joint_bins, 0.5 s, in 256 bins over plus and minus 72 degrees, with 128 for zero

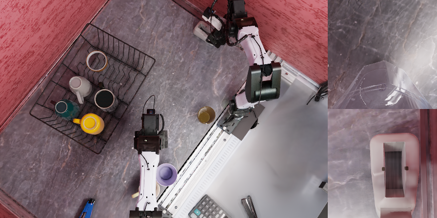R joints -46 88 61 -44 -21 -41, 273 -502 102, 45 2 -89, -2 -100 -4, 84. L joints -54 104 83 -60 0 -2, 217 7 100, 9 -11 -99, -79 -61 0, 79. Camera 138 38 1352, 9 -12 -99, -80 -60 0

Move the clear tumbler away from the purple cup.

127 130 124 135 128 128 229 128 130 124 134 128 128 104
